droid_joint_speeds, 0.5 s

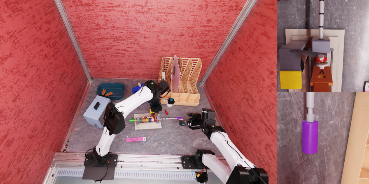R joints -3 53 25 -20 -14 -96, 266 -280 103, 67 20 -72, 72 8 69, 46. L joints -48 120 121 -80 9 34, 271 -42 185, 1 -24 -97, -99 -11 2, 15. Camera -135 86 872, 63 0 -77, 2 -100 2

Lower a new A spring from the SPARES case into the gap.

[-0.01, 0.01, 0.01, 0.00, 0.00, 0.00, 0.49, 0.00, 0.00, 0.00, 0.00, 0.00, 0.01, 1.00]
